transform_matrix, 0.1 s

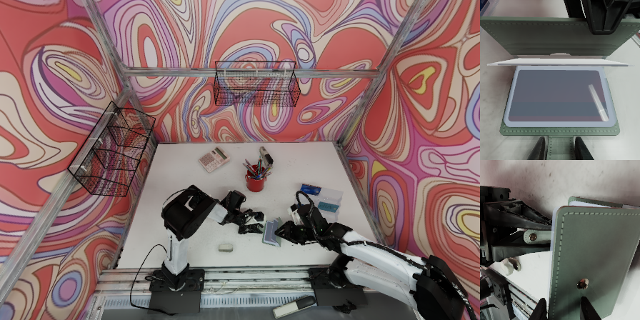R 151 -98 71, 22 65 -73, -9 -73 -68, 26. L 192 -27 13, -23 -83 -50, -97 25 3, 21. Camera -124 74 888, 63 -1 -77, -2 -100 1
right matrix: 0.972 -0.095 0.216 0.151 -0.216 -0.726 0.653 -0.098 0.095 -0.681 -0.726 0.071; gripper: 0.026
left matrix: -0.096 -0.968 -0.231 0.192 -0.495 0.248 -0.833 -0.027 0.864 0.034 -0.503 0.013; gripper: 0.021

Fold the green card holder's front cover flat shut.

right matrix: 0.972 -0.096 0.217 0.147 -0.218 -0.723 0.655 -0.102 0.094 -0.684 -0.724 0.067
left matrix: -0.097 -0.972 -0.216 0.198 -0.495 0.235 -0.837 -0.025 0.864 0.025 -0.503 0.014; gripper: 0.015
